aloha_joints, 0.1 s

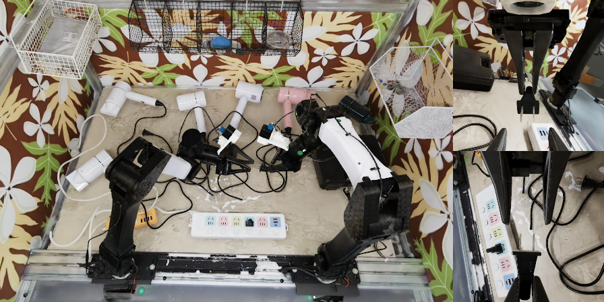R joints 11 94 80 -78 -37 -52, 259 -143 174, -16 59 -79, 86 -32 -41, 13. L joints -34 124 58 76 75 -34, 278 -72 157, -32 -95 3, -86 30 41, 41. Camera -119 -17 898, 52 2 -86, 2 -100 -1
[-0.588, 2.166, 1.011, 1.332, 1.302, -0.587, 0.43, 0.198, 1.643, 1.405, -1.362, -0.652, -0.913, 0.13]

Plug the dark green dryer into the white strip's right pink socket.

[-0.598, 2.183, 1.033, 1.359, 1.303, -0.629, 0.44, 0.198, 1.643, 1.405, -1.362, -0.652, -0.913, 0.00]
